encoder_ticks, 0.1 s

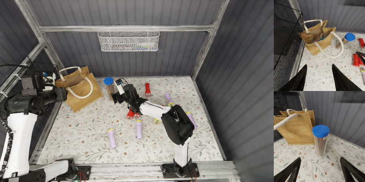R joints 39 109 74 16 0 0, 439 58 192, 72 60 -33, 64 -77 -1, 90. L joints 6 68 86 -59 1 0, 320 336 333, 75 7 -66, 9 -100 0, 59. Camera -124 -66 872, 64 0 -77, -2 -100 -1
2492,3289,2890,2229,2048,2043,90,2114,2826,3031,1376,2057,2049,59

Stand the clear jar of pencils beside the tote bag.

2493,3289,2888,2233,2054,2043,91,2114,2826,3031,1376,2057,2049,60
